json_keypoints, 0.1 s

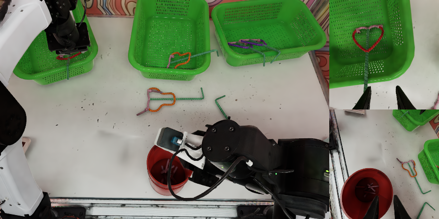R 131 -36 226, 43 57 -70, 90 -34 27, 21. L 454 255 151, 29 11 -95, 24 -97 -4, 34. Camera -16 15 690, 45 -3 -89, -1 -100 3
{"right": {"points": [79.6, -104.8, 310.3, 112.1, -28.9, 220.8, 149.4, -42.9, 232.1]}, "left": {"points": [418.9, 241.5, 264.9, 460.6, 229.3, 149.8, 447.5, 281.3, 152.1]}}

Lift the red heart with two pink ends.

{"right": {"points": [92.1, -116.3, 313.4, 130.4, -43.3, 223.7, 165.2, -66.4, 229.7]}, "left": {"points": [406.4, 219.7, 280.4, 447.1, 198.9, 166.2, 436.8, 252.0, 165.7]}}
